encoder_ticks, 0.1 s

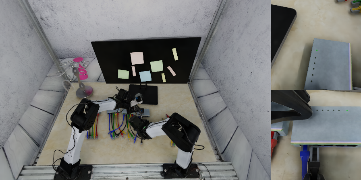R joints 49 102 40 6 34 39, 312 -88 26, 73 -1 -68, -2 -100 -1, 6. L joints -33 130 88 -8 38 35, 406 -72 45, 10 -78 -62, -99 -14 1, 14. Camera -146 -47 877, 67 -1 -74, -1 -100 -1
2609,3209,2508,2119,2430,2496,6,1675,3532,3045,1959,2475,2444,14

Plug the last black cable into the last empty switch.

2602,3214,2506,2123,2425,2489,0,1670,3549,3022,1993,2465,2437,14
